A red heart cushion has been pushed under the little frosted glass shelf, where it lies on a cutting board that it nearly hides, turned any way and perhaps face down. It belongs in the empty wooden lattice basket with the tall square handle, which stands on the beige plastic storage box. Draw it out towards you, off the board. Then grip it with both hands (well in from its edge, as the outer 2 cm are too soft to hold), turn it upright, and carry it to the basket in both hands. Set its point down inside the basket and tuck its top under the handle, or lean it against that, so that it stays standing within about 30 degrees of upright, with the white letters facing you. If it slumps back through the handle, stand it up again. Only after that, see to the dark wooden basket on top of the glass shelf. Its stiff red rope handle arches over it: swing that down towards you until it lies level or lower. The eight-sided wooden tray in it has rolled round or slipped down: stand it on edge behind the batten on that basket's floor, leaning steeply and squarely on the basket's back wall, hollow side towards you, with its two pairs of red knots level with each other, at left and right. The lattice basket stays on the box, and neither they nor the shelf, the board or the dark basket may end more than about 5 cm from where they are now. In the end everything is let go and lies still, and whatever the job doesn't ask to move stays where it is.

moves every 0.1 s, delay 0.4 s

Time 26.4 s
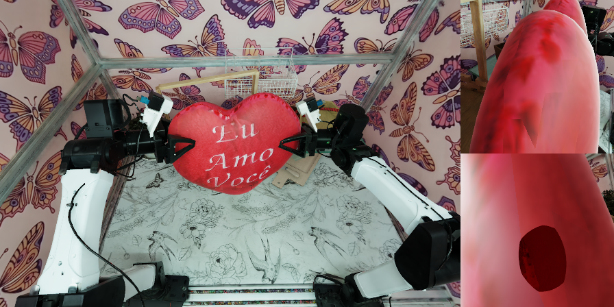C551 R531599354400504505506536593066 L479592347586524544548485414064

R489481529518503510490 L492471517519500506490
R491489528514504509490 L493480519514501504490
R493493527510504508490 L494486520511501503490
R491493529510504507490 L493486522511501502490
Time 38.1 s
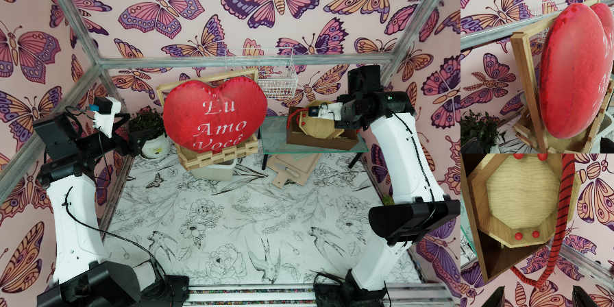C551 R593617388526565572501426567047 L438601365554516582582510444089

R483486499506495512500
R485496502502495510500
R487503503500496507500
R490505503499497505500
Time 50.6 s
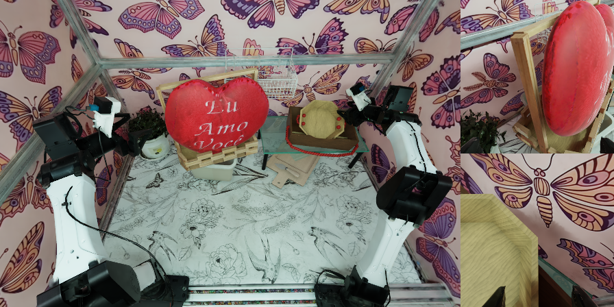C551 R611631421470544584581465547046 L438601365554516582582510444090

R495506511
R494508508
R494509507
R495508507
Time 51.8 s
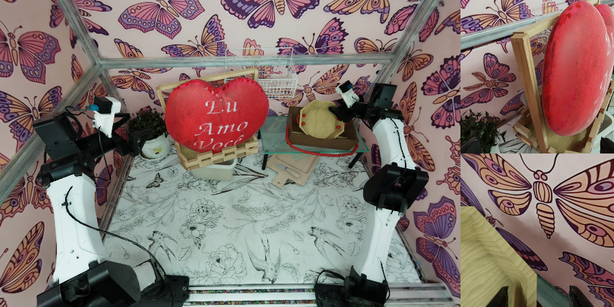C551 R607634429470544585580464548039 L438601365554516582582510444090

R497504502
R499504501
R500503501
R501502500
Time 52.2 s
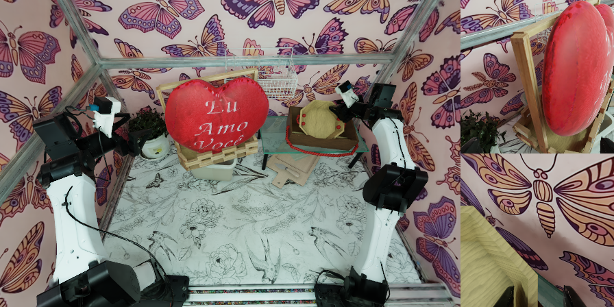C551 R607635429470545585580464547031 L438601365554516582582510444090

R501501500500500500495
R501501500500500500495
R501501500500500500494
R501501500500500500494
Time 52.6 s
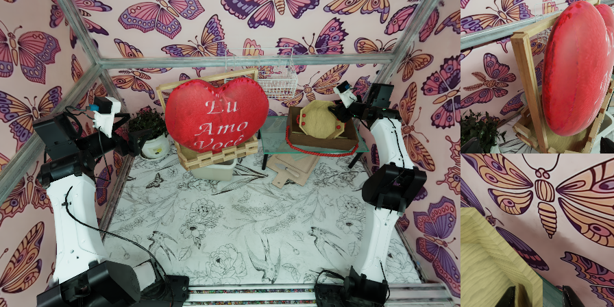C551 R607635429471545584580463547031 L438601365554516582582510444090

R501501500500500500494
R501501500500501500494
R501501500500501500494
R502501500500501499494
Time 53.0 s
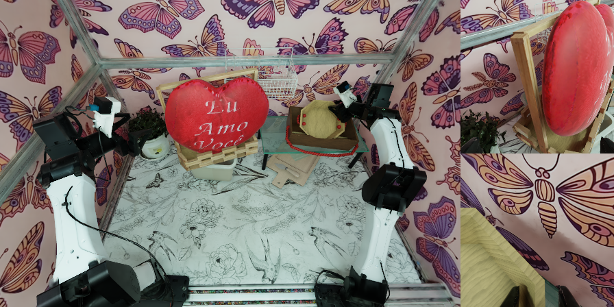C551 R606635429471545584580464547023 L438601365554516582582510444090

hold
hold
hold
R501499500500500499507
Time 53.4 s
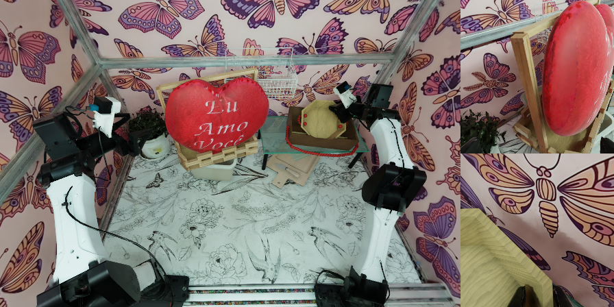C551 R606636429471545584581464547017 L438601365554516582582510444090

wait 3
R501492498501500501500
R500485497502501503500
R500478495504501504490
R499470493505501506490
R499460492507501508492
R499454493510500508494
R500454496511499509488
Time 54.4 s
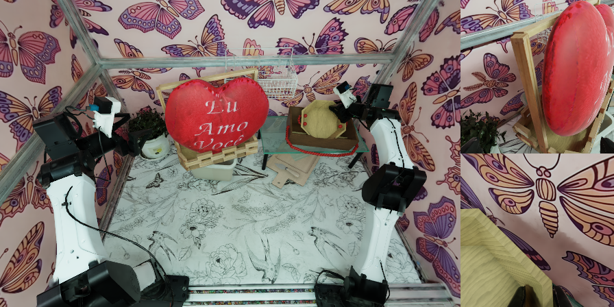C551 R606636429471546584581466547016 L438601365554516582582510444090

R501452497514497510489
R501453500516495509491
R502458502517494507493
R502465503517495503495
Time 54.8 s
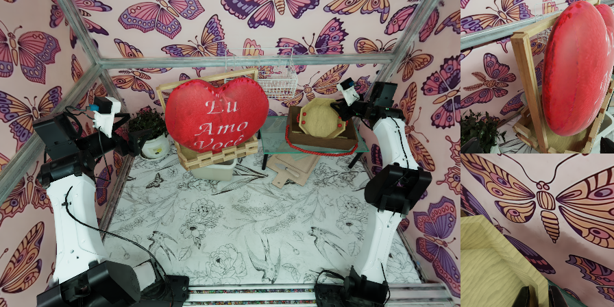C551 R605630427467542584584473546010 L438601365554516582582510444090

R499469502516495502495
R494473503517493500495
R492470504519492499495
R491470506521490497495
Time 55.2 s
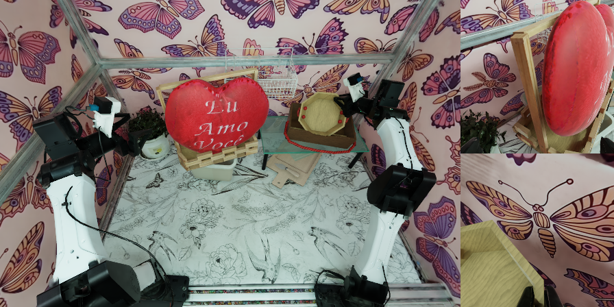C551 R607623428463531588585473545006 L438601365554516582582510444090

R490476509522488496495
R490489507518488497495
R492499504515489497495
R492498498512490498495
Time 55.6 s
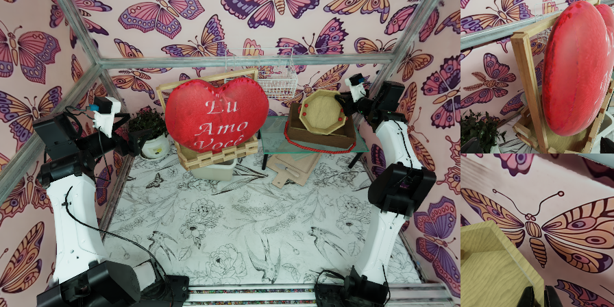C551 R607620430462522590584467544006 L438601365554516582582510444090

R493494495511492498495
R494494494510493498495
R496492493509494499495
R496492492508495499495
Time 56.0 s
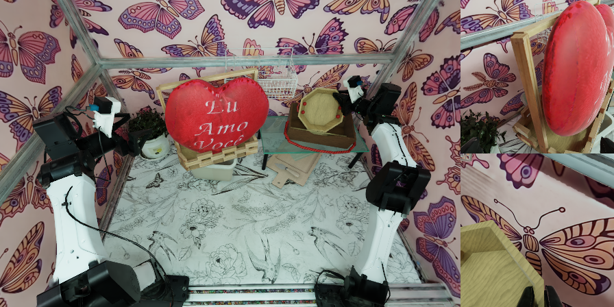C551 R605623432456513589580460545006 L438601365554516582582510444090

R496496491506496499495
R496497492504497499495
R497497494503497499495
R497497495502497499495
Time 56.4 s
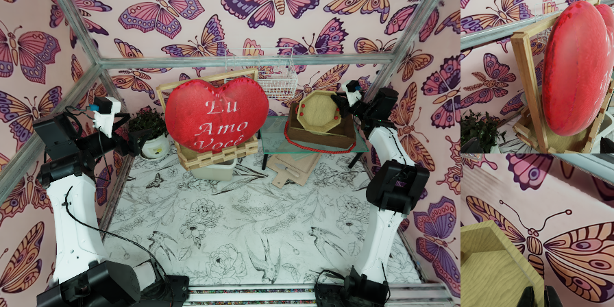C551 R605624431452507588578457546006 L438601365554516582582510444090

R497498495501497499495
R496498495501497499495
R497498495501497499495
R497498496
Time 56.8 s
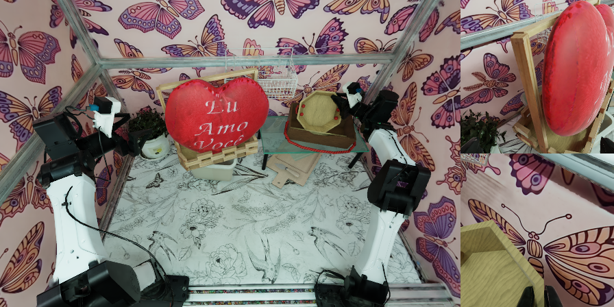C551 R604624430452505588578456545006 L438601365554516582582510444090

R498498497
R498499497
R498499497
R498499497
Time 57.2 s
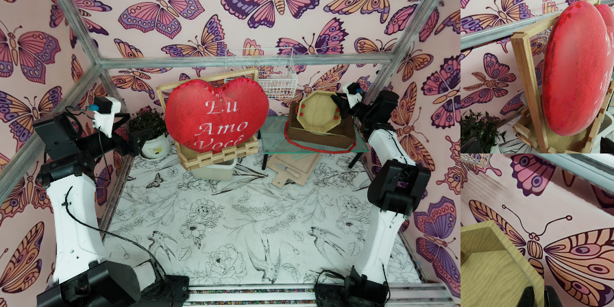C551 R604624430451504587577455545006 L438601365554516582582510444090

R499499498
hold
hold
hold
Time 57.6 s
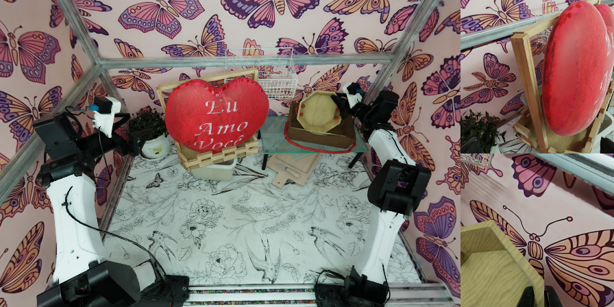C551 R604623430451504587577454545006 L438601365554516582582510444090

hold
hold
hold
hold
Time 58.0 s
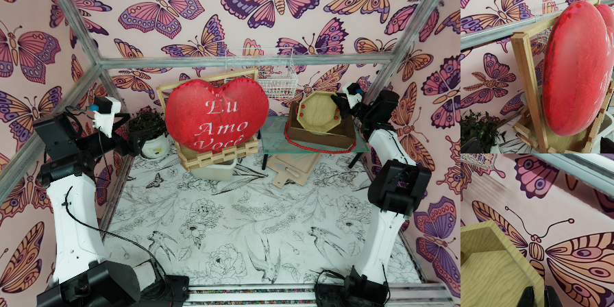C551 R604623429450504587576454546006 L438601365554516582582510444090

R502499503499503500495
R504497505499505500495
R505497507500506500495
R506496509501507500495
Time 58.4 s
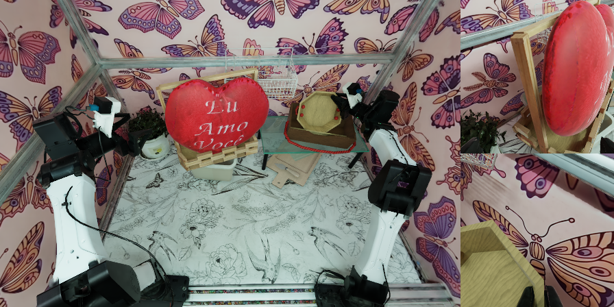C551 R604623429450504587576454546006 L438601365554516582582510444090

R507496511501507500495
R506498511502507500495
R506499511503506499495
R505499510504505499495
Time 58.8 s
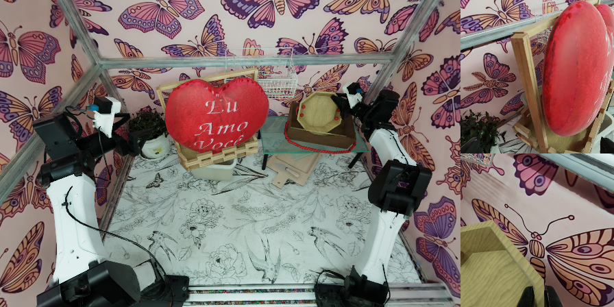C551 R604624430451506587577455546006 L438601365554516582582510444090

R506499510504505500495
R505499510504505500495
R505499510504505500495
R505499510504505499495
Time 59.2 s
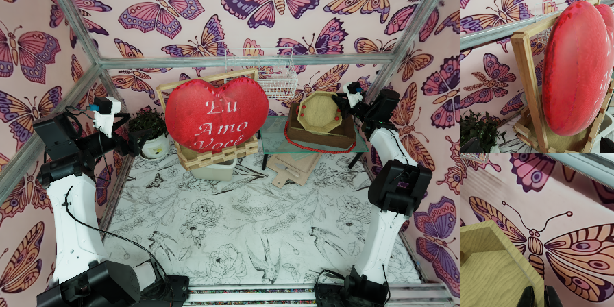C551 R605624430453508588577456546006 L438601365554516582582510444090

R505499510504505499495
R505499510504505499495
R504499507503503500495
R502500505503502500495
R501500503
R500500502
hold
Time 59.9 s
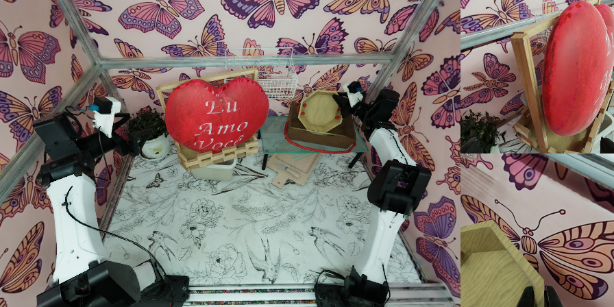C551 R607624432456506590579455542006 L438601365554516582582510444090

hold
hold
hold
R500502500
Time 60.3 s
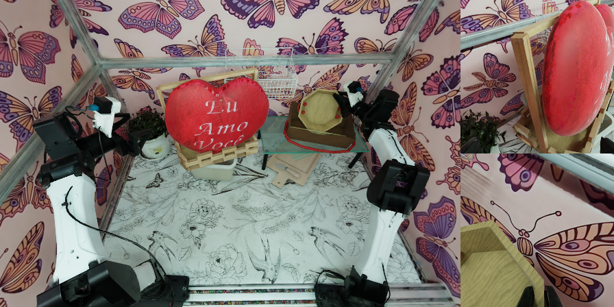C551 R607623432456504590579454540006 L438601365554516582582510444090

R500503500
R500503500499500500514
R500503500499500500506
R499502499
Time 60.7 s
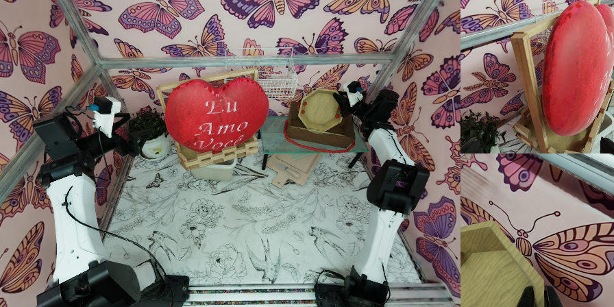C551 R607623433457504590579454540006 L438601365554516582582510444090

R497502498
R495502497499497501500
R500500500500500500500
hold
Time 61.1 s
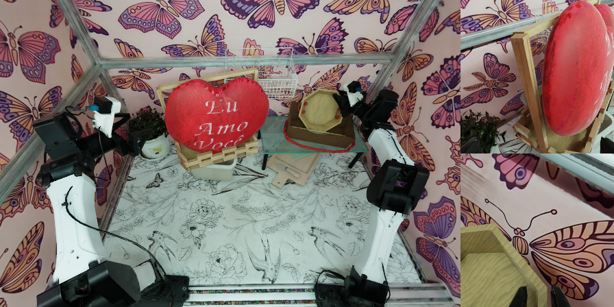C551 R608624433460504591580453537012 L438601365554516582582510444090

hold
hold
R500499500500500500519
R500499500500500500519
R500499500500500500510
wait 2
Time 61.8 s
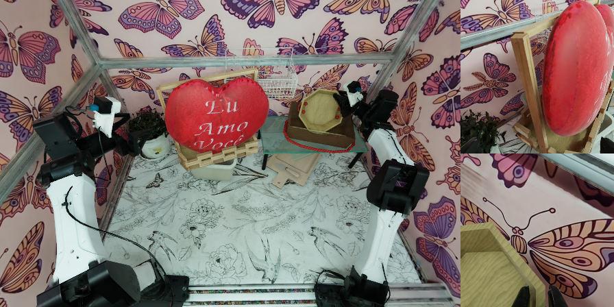C551 R608624433460504592580453537020 L438601365554516582582510444090

hold
R504499491500500500505
R509499482500500500505
R515498469500500500515
R518481460503499499512
R518461461508499498506
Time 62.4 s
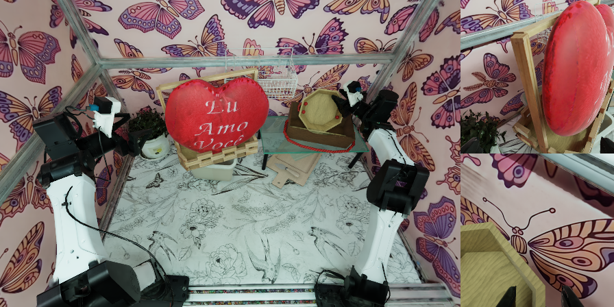C551 R608624433460504592580453537032 L438601365554516582582510444090

R516451464511498497517
R512458467510498497517
R507470470507497498509
R506476473505497498500
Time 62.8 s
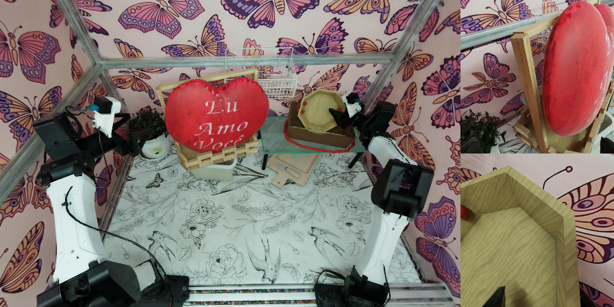C551 R612634426461511592582459540046 L438601365554516582582510444090

R505476476505498498513
R504474478505498498513
R503472479506498498507
R503472480506498498500
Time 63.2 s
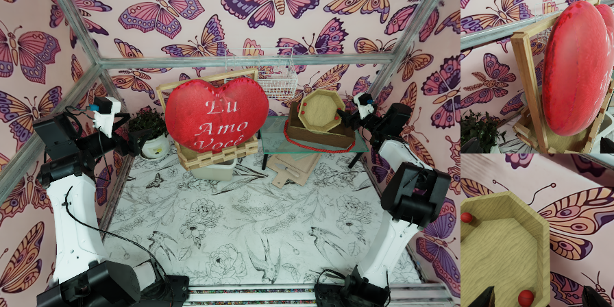C551 R616630420461508592582457538062 L438601365554516582582510444090

R503473480506498498500
R504474480505498498500
R503474482505498498500
R501475484505498498500
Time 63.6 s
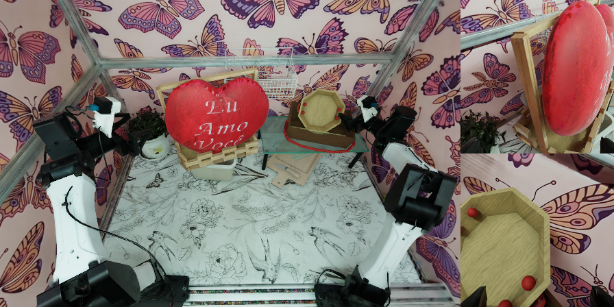C551 R617629417461507592582457538075 L438601365554516582582510444090

R499475486505498498500
R498477487505498498500
R499476488504498498500
R499476488504498498500
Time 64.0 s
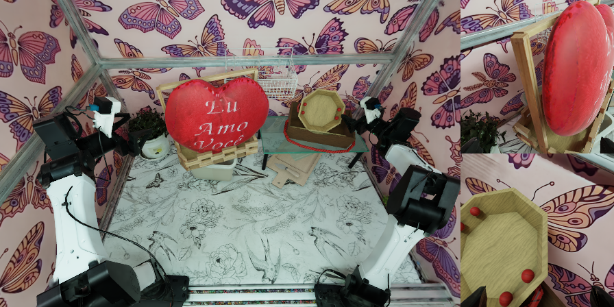C551 R619629414461507592582456538075 L438601365554516582582510444090

R500478490504499499500
R500486493
R499498498
R500506501
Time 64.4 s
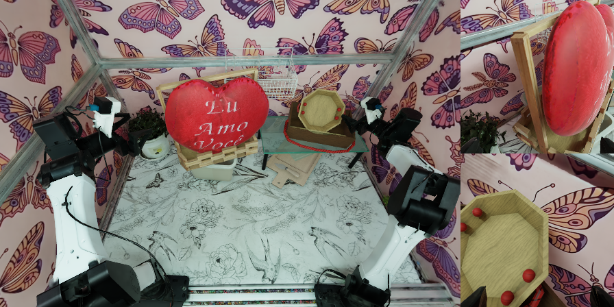C551 R618627413460506592581455538075 L438601365554516582582510444090

R501509502
R501507502
R501506502
R501505502
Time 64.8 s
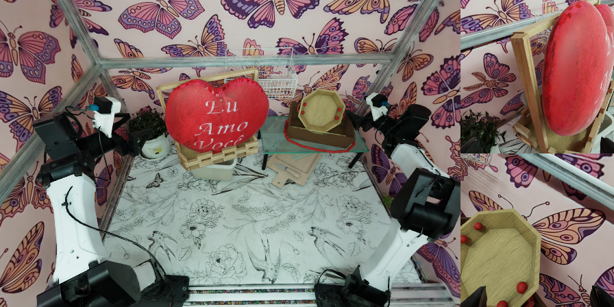C551 R618621411459503591580452537075 L438601365554516582582510444090

R501505502
R501505502
R501505502
R501505502
R501505502
R501505502
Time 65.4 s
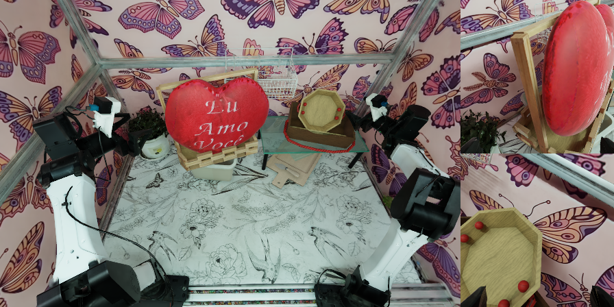C551 R618621411459503591580453537075 L438601365554516582582510444090

R501505502
R500504502
hold
hold
hold
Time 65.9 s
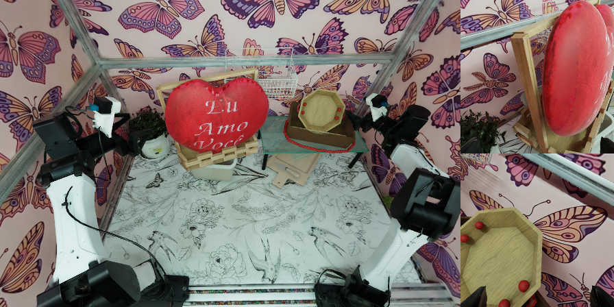C551 R618622411459503591580453537075 L438601365554516582582510444090

hold
hold
hold
hold
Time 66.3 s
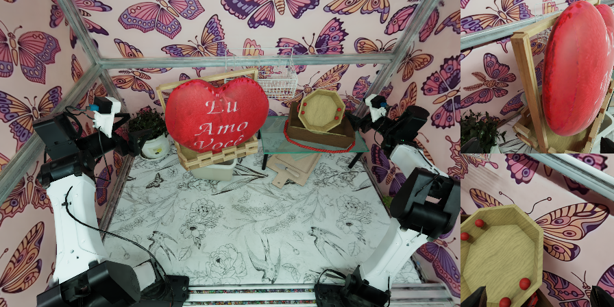C551 R618623411459504591580454537075 L438601365554516582582510444090

hold
hold
hold
hold
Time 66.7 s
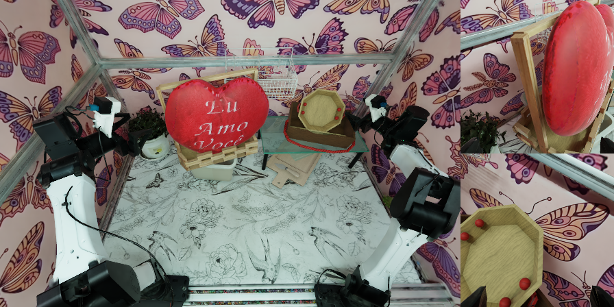C551 R618623411459504591580454537075 L438601365554516582582510444090

hold
hold
hold
hold
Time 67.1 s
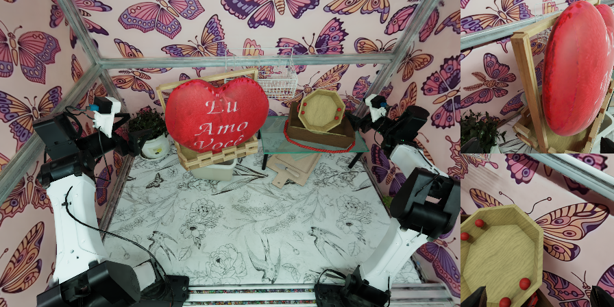C551 R618623411459504591580454537075 L438601365554516582582510444090

done
